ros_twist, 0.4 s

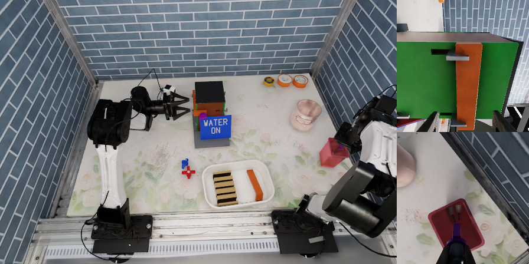R 227 -477 153, 35 -24 -91, -60 -80 -2, 13. L 434 81 144, 4 -100 0, 2 0 100, 59. Camera -179 35 836, 57 0 -82, -3 -100 -2

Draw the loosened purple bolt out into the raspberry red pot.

right_twist: {linear: {x: 0.001, y: 0.000, z: -0.001}, angular: {x: 0.00, y: 0.00, z: 0.00}}
right_gripper: {position: 0.000}
left_twist: {linear: {x: 0.000, y: 0.000, z: 0.000}, angular: {x: 0.00, y: 0.00, z: 0.00}}
left_gripper: {position: 0.059}
